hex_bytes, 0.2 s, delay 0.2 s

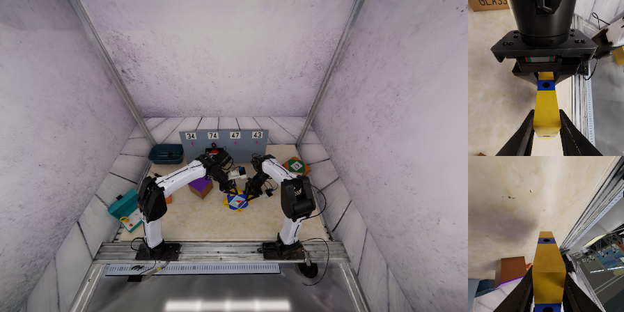R 66 764 376, -48 80 -35, 11 -34 -93, 30. L 4 712 388, 61 76 -22, 9 -34 -93, 30. Camera 893, 0 75 66, 100 0 0

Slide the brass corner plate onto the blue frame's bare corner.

7FC7FA7FC800800800FFF800800800800800800BD0
